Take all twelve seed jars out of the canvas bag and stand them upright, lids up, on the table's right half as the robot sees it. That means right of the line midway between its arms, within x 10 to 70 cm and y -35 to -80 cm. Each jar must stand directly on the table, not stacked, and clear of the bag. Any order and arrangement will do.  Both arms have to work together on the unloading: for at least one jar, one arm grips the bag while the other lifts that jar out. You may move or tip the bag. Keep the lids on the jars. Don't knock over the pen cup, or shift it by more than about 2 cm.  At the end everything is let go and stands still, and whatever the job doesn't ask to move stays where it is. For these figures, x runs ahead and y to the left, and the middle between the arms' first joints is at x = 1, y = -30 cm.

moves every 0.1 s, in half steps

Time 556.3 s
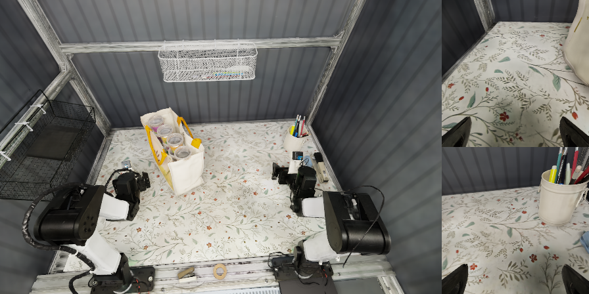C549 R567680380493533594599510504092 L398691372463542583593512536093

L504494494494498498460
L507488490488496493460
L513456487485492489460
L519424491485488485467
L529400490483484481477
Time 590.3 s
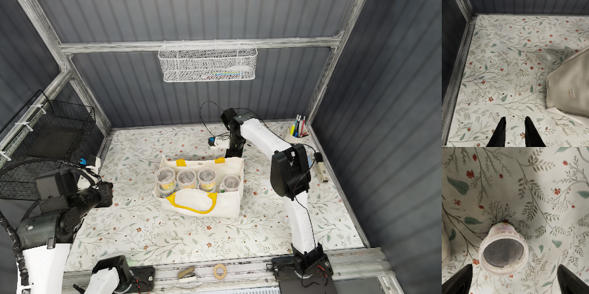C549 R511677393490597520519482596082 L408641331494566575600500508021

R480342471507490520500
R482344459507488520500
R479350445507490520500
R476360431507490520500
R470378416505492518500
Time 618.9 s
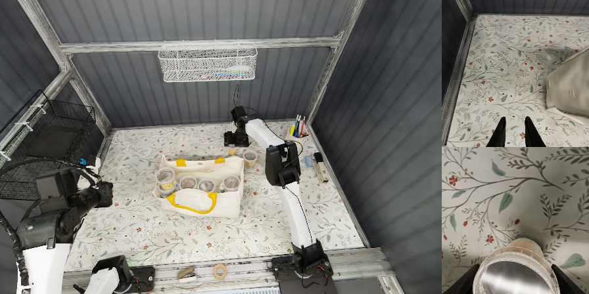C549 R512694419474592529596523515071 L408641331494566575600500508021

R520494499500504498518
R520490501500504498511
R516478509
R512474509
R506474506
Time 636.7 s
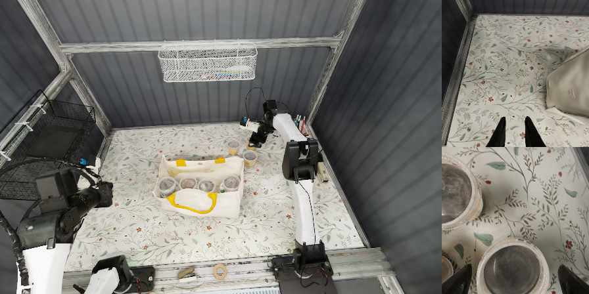C549 R538690426462588529538487591085 L408641331494566575600500508021

R504524492494500502500
R500522494494500502500
R496510496
R496502500
R498496500
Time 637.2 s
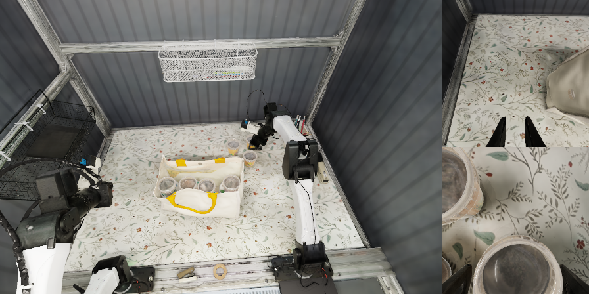C549 R538694425461588526539490592085 L408641331494566575600500508021

R498492502
R498492502
R498492502
R500492502
R500492502
R500494500
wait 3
R506486492
R513472487
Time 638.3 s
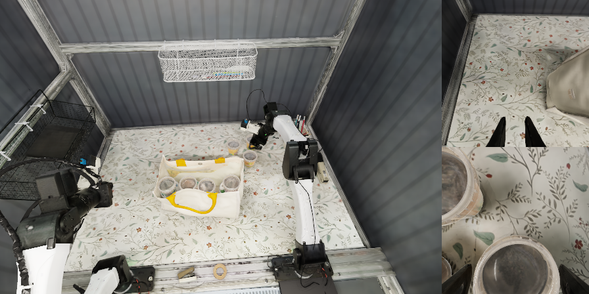C549 R538693426461588526539490592085 L408641331494566575600500508021

R515448477
R518422467500500498500
R507394452504500496495
R491380441506498494495
R478378427506498492500
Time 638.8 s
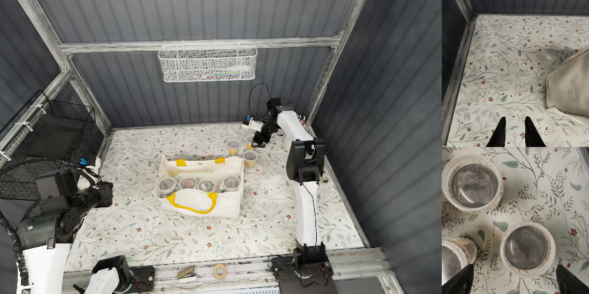C549 R540684420461589525539491592081 L408641331494566575600500508021

R470386424505498490500
R464398418501498488500
R466404416499500488500
R475410415499502488500
R479410413499504488500
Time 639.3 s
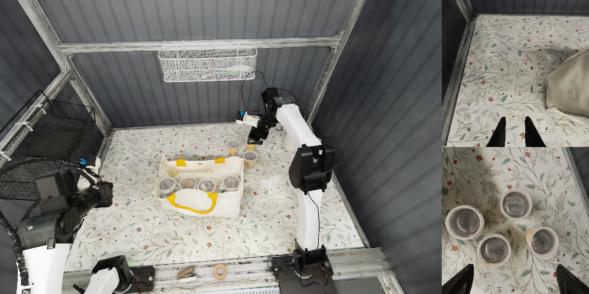C549 R531661405463589526534486593081 L408641331494566575600500508021

R479410413501504488500
R479414415501504488500
R480420417503504488500
R482422421505504488500
R484424425507506488500
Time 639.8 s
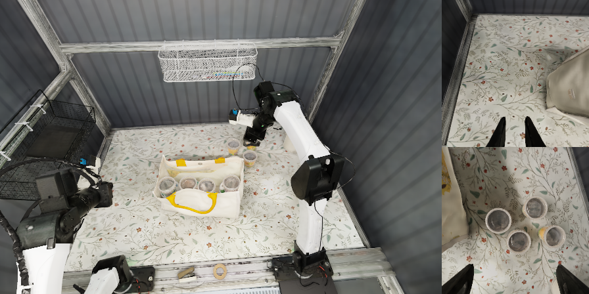C549 R525647390467591526530484594081 L408641331494566575600500508021

R484428427507506488500
R484436427509506486500
R486444425509506486500
R486458421509506484500
R486474417507506484500
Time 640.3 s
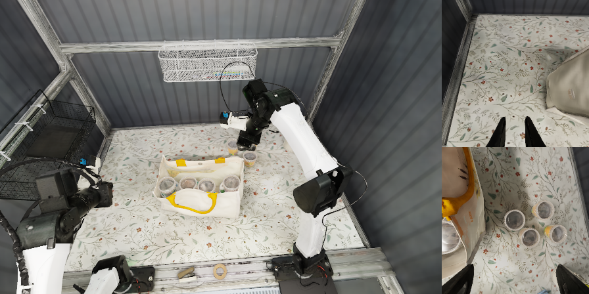C549 R518637376472592528527479594081 L408641331494566575600500508021

R488494417505506480500
R488506421505506480500
R492512433505506480500
R493512444505508482500
R502504470507508488500
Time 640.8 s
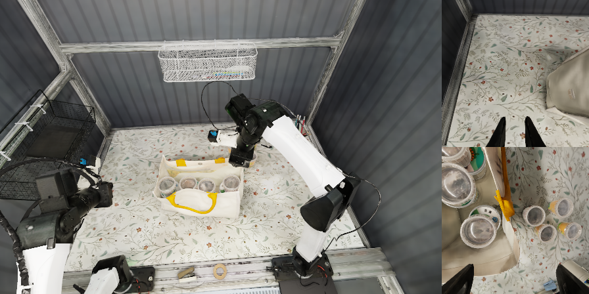C549 R512639361481595526521478595081 L408641331494566575600500508021

R505504476507508488500
R507506476507508488500
R507502480507506490500
R505500480506506492500
R507500482506506492500
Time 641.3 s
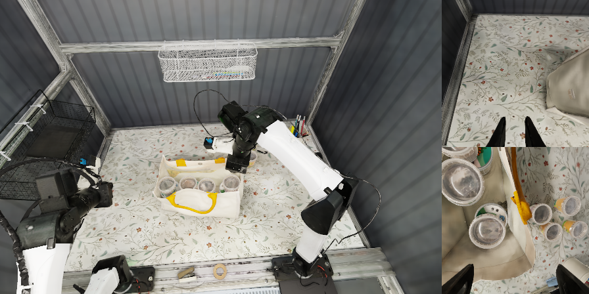C549 R511642357486595526521477595081 L408641331494566575600500508021

R509500486506506494500
R509500486506504494500
R509500488506504494500
R509496490506504494500
R507498488506504494500
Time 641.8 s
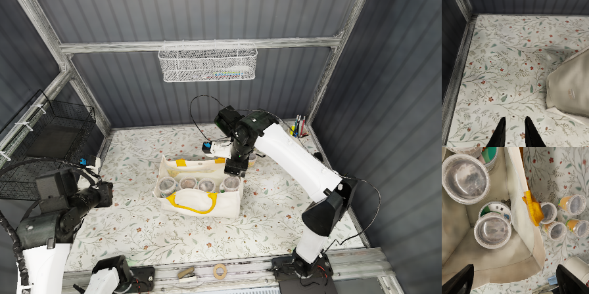C549 R510643354488596525520477595081 L408641331494566575600500508021

R507500488506504494500
R507504486504504492500
R505504486504504492500
R509500490506504494500
R510500493504504496500
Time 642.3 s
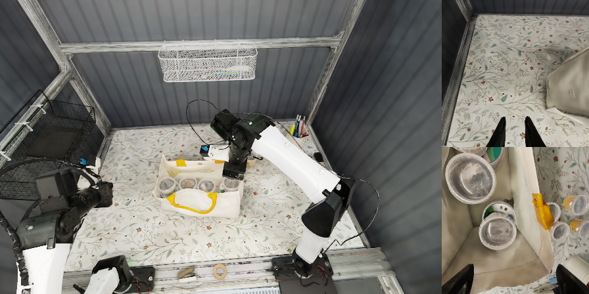C549 R509645352490596524518478596081 L408641331494566575600500508021

R512498497506504496500
R510492499506504498500
R510492499506504498500
R510492499506504498500
R510492499506504498500
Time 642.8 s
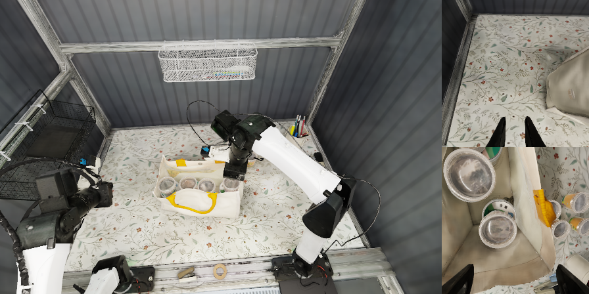C549 R510645352491596525519477595081 L408641331494566575600500508021

R506494500
hold
hold
hold
hold
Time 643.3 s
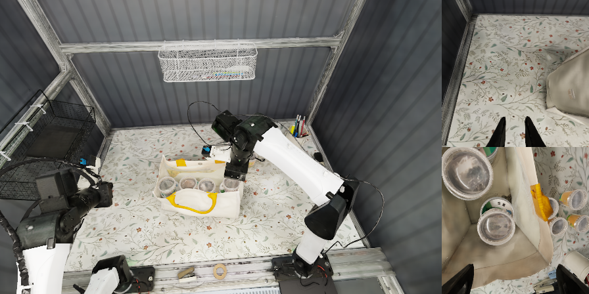C549 R511644352492596527520475595081 L408641331494566575600500508021

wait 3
R494514496496498496500
R492528492494498492500
R487550487489496485500
R485570487483496481500
R484578493483498481500
R488578495483498481500
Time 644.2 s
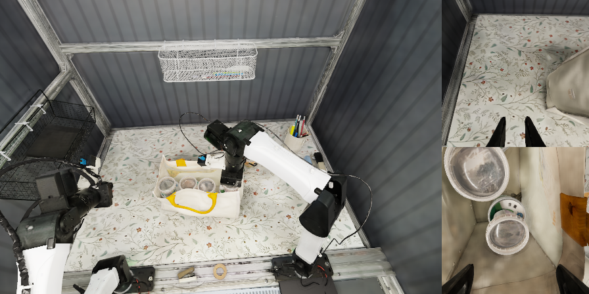C549 R508653349499598520515480597081 L408641331494566575600500508021

R494566500489500485500
R496554502493500490500
R500548504494500492500
R500546504494500494500
R504546502494498492500
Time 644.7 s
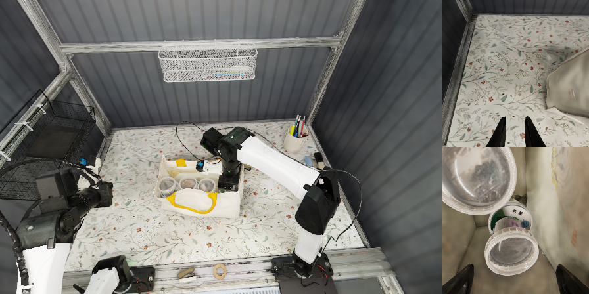C549 R507660349502598518515482597081 L408641331494566575600500508021

R508546500493498490500
R512542499493498490500
R510536501492498492500
R510532501492498494500
R508530502494498494500
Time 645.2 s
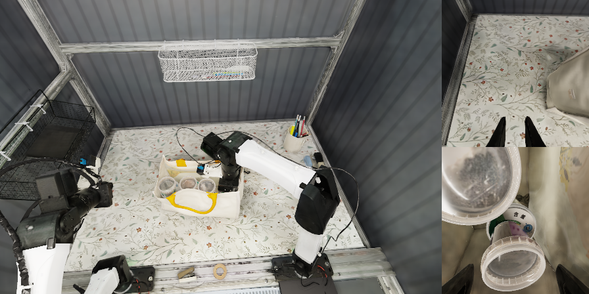C549 R507666350504598518515482597081 L408641331494566575600500508021

R508530502494498494500
R508532500494498494500
R508526502494498496500
R508520502494498496500
R508514502494498496500
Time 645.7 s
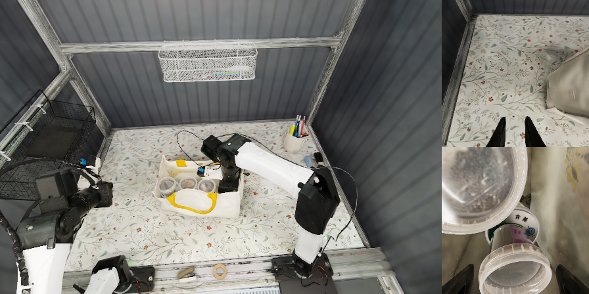C549 R508668350504598518515482597081 L408641331494566575600500508021

R508512500494498496500
R508512498492498496494
R508512498492498496494
R508512500494498496489
R506510500494498496489
R502504498496498498489
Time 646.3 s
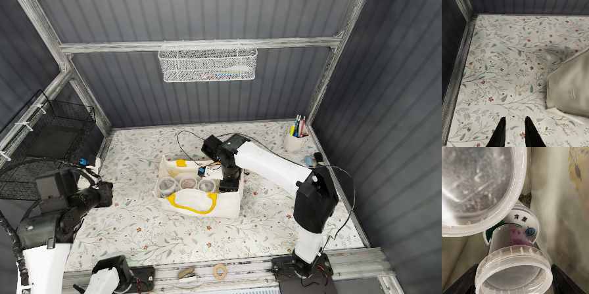C549 R508669350505598517514483598070 L408641331494566575600500508021

R502504496496500498489
R502504496498500498494
R502502496498500498494
R502502496498500498494
R502502496498500498504
R502502496
R502502496
R502502496
R502502496
R502502496
R502502498
R502502498
R502502496
R502502498
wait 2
R500492496
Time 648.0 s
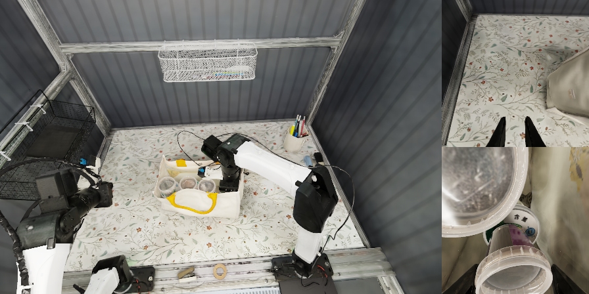C549 R508670350506598516513483598069 L408641331494566575600500508021

R498480492498500498500
R496470492
R494458494
R490446493504500506500
R486434495509498511500
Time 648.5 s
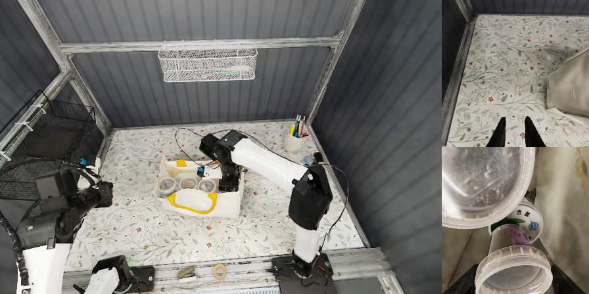C549 R508667349509599512513487598069 L408641331494566575600500508021

R484426495513498515500
R484420495515498517500
R482404493521496521500
R482390493527496527500
R483370489534496536500
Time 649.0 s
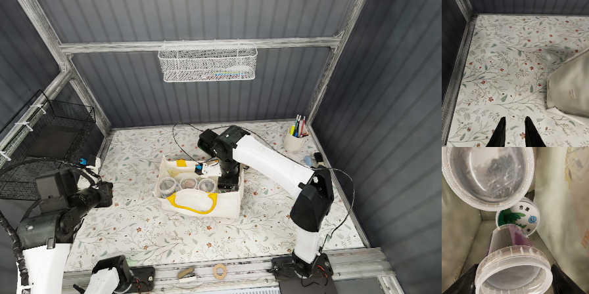C549 R507658346506599515511485598069 L408641331494566575600500508021

R485354489540496540500
R494338498546494545500
R502330506550494547500
R512340531550496541500
R521350551550498535500
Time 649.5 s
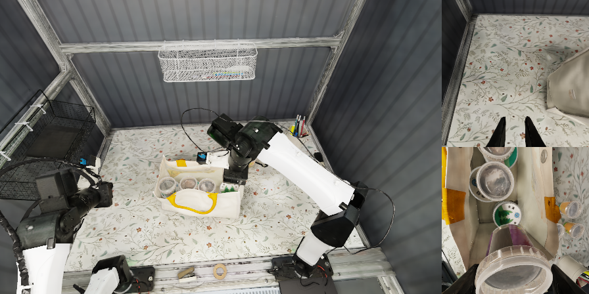C549 R508636344486594531511470595069 L408641331494566575600500508021

R526378574545500526500
R532398584539502520500
R533416588535502516500
R529430590531500512500
R529452592526500507500
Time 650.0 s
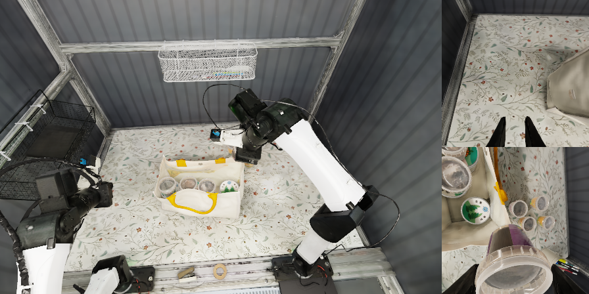C549 R517626358485589543516460590069 L408641331494566575600500508021

R527460592524498507500
R529472586520498505500
R530474582520496505500
R530484578518496505500
R530490578518496505500
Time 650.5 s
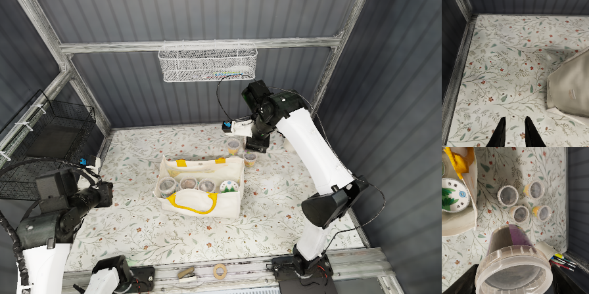C549 R528631371491592539516463591069 L408641331494566575600500508021

R530496576516496505500
R530506574514496503500
R530516572512496501500
R530520572510496501500
R532522570510498501500
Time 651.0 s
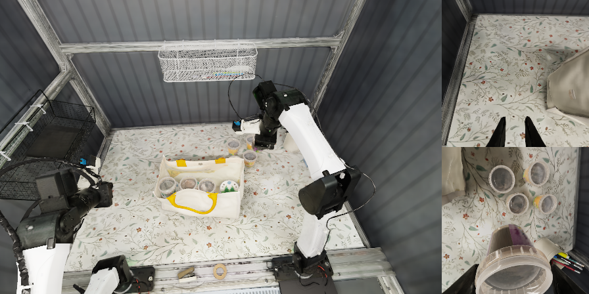C549 R537640380496595532515469594069 L408641331494566575600500508021

R532522570510498501500
R534526568510498499500
R534526570510496499500
R534530568510496499500
R536532568508496498500
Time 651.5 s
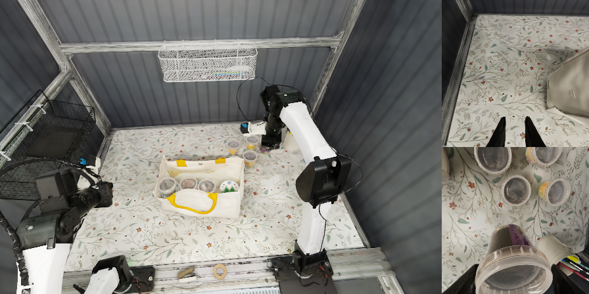C549 R546653388500597523515478596069 L408641331494566575600500508021

R536532568508496498500
R536534568508498498500
R534530570510498499500
R534524572514498497500
R532524572516498497500
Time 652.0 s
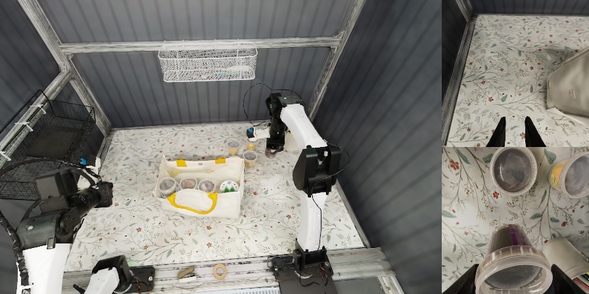C549 R555667394504599512514488598069 L408641331494566575600500508021

R534528572514498497500
R532534570516498495500
R532538570516498495500
R523534561520498495500
R519534557520498497500
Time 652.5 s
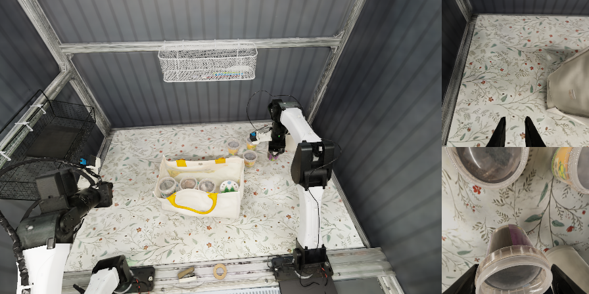C549 R560680400506600508514491599069 L408641331494566575600500508021

R511516549522498497500
R507510550524498497500
R505508548526500497500
R506508546524500497500
R506504544524500499500
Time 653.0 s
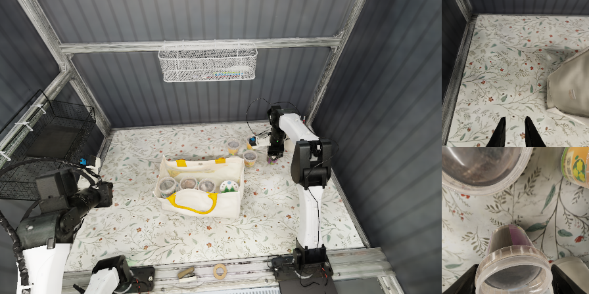C549 R560688401506599509513491599069 L408641331494566575600500508021

R506490544524500499500
R506490540522500499500
R506488536520500497500
R506486534518500497500
R508488530516500497500
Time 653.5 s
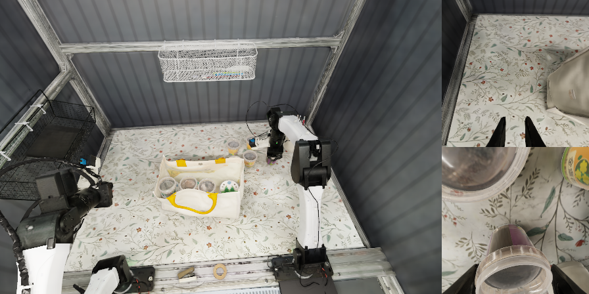C549 R560690402505599510513489599069 L408641331494566575600500508021

R506490528516500497500
R507496524514500499500
R507498520512500499500
R507492522514500499500
R509492525514500497500
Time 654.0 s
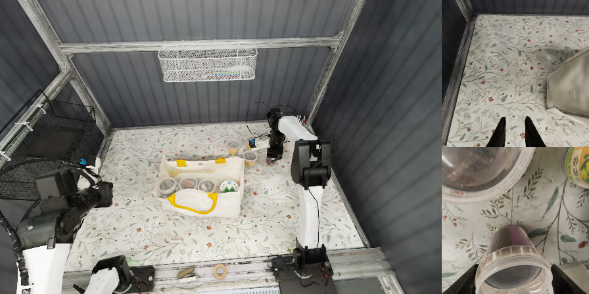C549 R560691401506599510513490599069 L408641331494566575600500508021

R509492525514500497517
R509492525514500497517
R509490525514500497511
R506484528516500499500
R507482526514500499500
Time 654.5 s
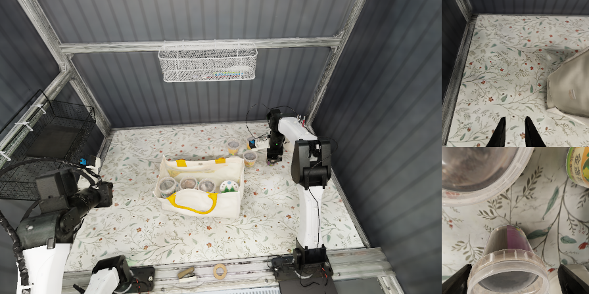C549 R560693402506599511513488598085 L408641331494566575600500508021

R505484520510500499500
R501484512508500498500
R499484510506500500500
R500486506
R498486504
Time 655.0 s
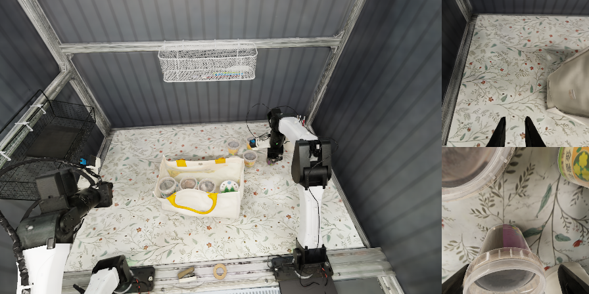C549 R561692403507599513513486598085 L408641331494566575600500508021

R498486504
R500486504
R500486504
R500488504
R500490504
R500494502
hold
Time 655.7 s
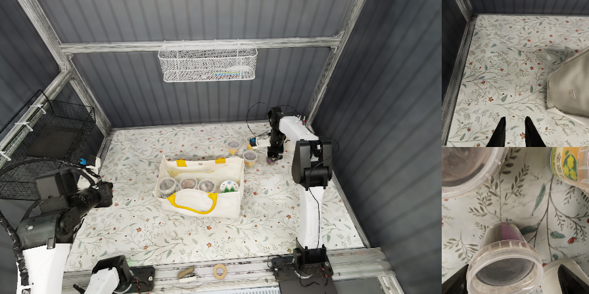C549 R561691404507599515513484598085 L408641331494566575600500508021

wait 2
R498488494
R499472490
R491446483498500504500
R483426475498500506500
R462414458497498518495
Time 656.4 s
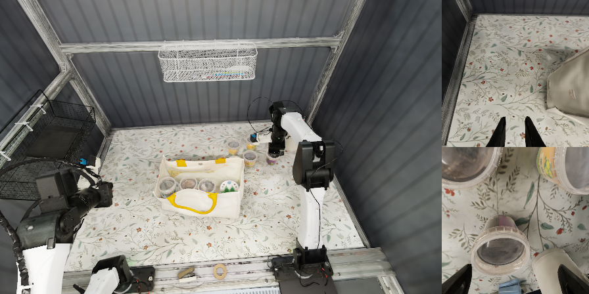C549 R561682404506598518513481597084 L408641331494566575600500508021

R443412441495496528495
R430414428492496536500
R420416428492496538500
R414420427492494540500
R412420427492494542500
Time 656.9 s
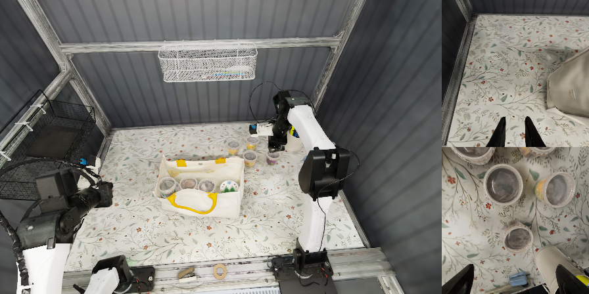C549 R552662395488597521513480597081 L408641331494566575600500508021

R414424427492494542500
R416426427492494542500
R418432429490494540500
R420438432490494538500
R421450434490494536500
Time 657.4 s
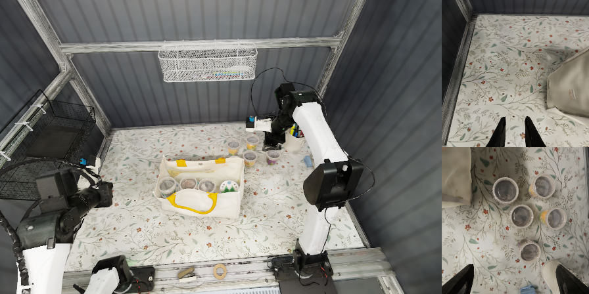C549 R540645384468592522513481597081 L408641331494566575600500508021

R423458434488494533500
R424466432486492529500
R422478430483492527500
R420490430481492527500
R420496430479492525500
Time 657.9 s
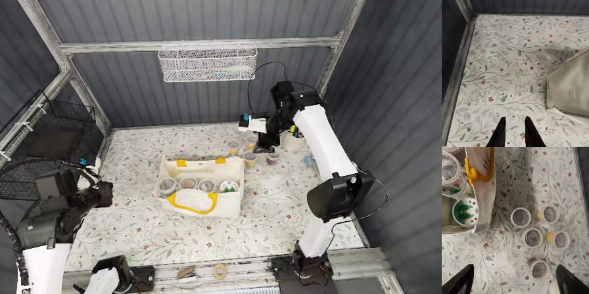C549 R528636372454586520511483598081 L408641331494566575600500508021

R418500431481492525500
R415500437483490523500
R415508439485490523500
R415510443485492523500
R423516450485494521500
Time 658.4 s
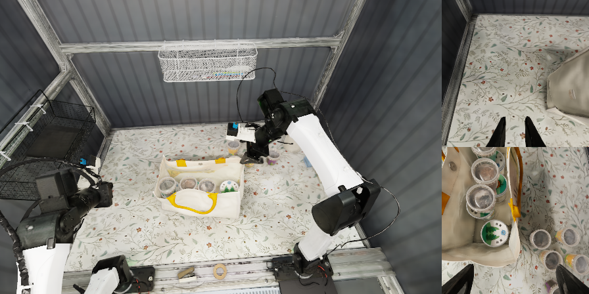C549 R515635360444582512505489599081 L408641331494566575600500508021

R430516458487494519500
R440520467489496517500
R447522471489496515500
R453520475489496513500
R457518480489496513500
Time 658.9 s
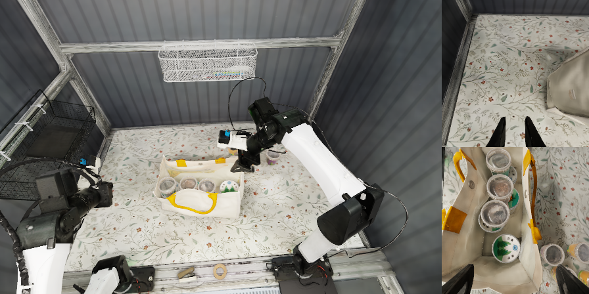C549 R508637354440579509503492600081 L408641331494566575600500508021

R461520482489496511500
R465520482489496509500
R467520484489496509500
R469520484489496509500
R471520482490496507500
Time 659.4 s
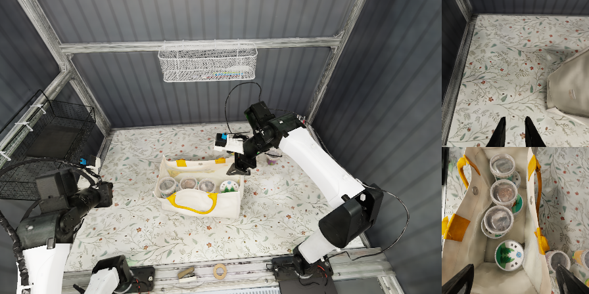C549 R504639352437578507503493600081 L408641331494566575600500508021

R471520480490496507500
R473516483490496507500
R479514485490498507500
R481512489492498506500
R483514489492498506500
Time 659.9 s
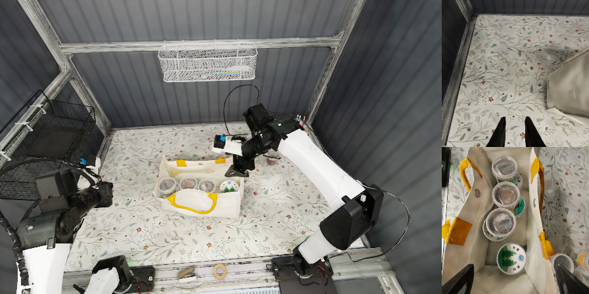C549 R503640351436577507503494600081 L408641331494566575600500508021

R483512489492496506500
R483514489490496503500
R484512491492496504500
R488510495494498502500
R494512500
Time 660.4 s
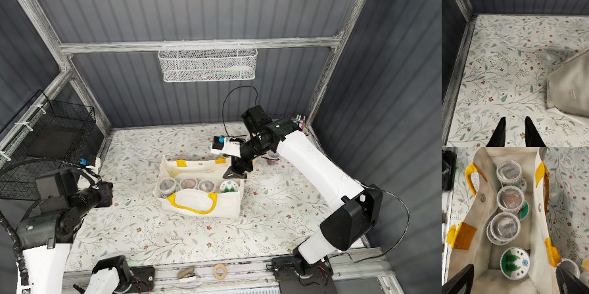C549 R501640350434575504501496600081 L408641331494566575600500508021

R496510502
R498508502
R500508502
R500504502
hold
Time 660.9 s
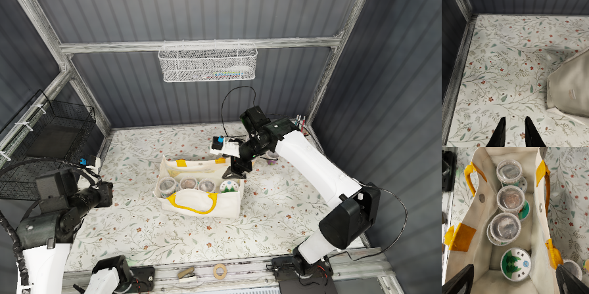C549 R501641350435576503501497600081 L408641331494566575600500508021

hold
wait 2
R491494489498500504500
R481488479496500506500
R467508472493500510500
R461526472491500514500
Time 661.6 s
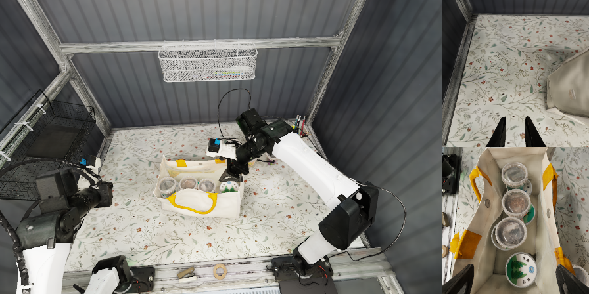C549 R497644347434575499500502600081 L408641331494566575600500508021

R467544482493502514500
R470540498499502514500
R474528509503502516500
R473522511507502516500
R473520511507502514500
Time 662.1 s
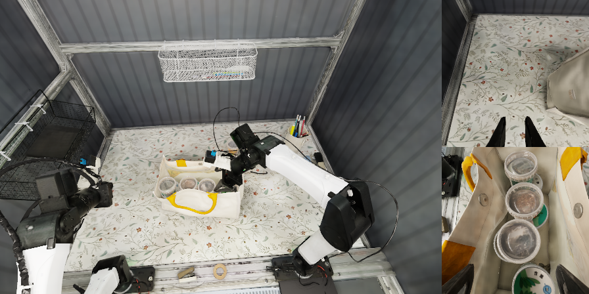C549 R493656345431572496501507600080 L408641331494566575600500508021

R476522507505502512500
R476520505505502510500
R476522505503502510500
R476524503502502508500
R476528503502502506500
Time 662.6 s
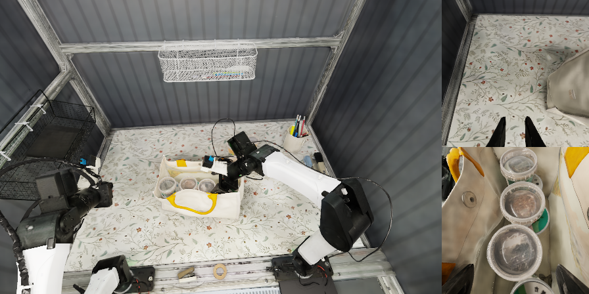C549 R489662345428569497502506600080 L408641331494566575600500508021

R476526501
R478524501
R488520499
R492522500
R494524500
